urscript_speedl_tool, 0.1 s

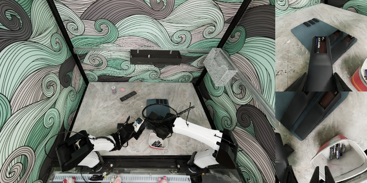R 150 774 295, -1 98 19, 68 15 -72, 11. L 39 807 350, 64 45 63, 70 0 -71, 44. Camera 901, 1 77 64, 100 -2 0

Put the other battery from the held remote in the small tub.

speedl(in_tool([0.066, -0.124, 0.010, 0.40, -0.18, 0.02]), a=5) # right
rq_move(227) # right
speedl(in_tool([0.000, 0.000, 0.000, 0.00, 0.00, 0.00]), a=5) # left
rq_move(255) # left
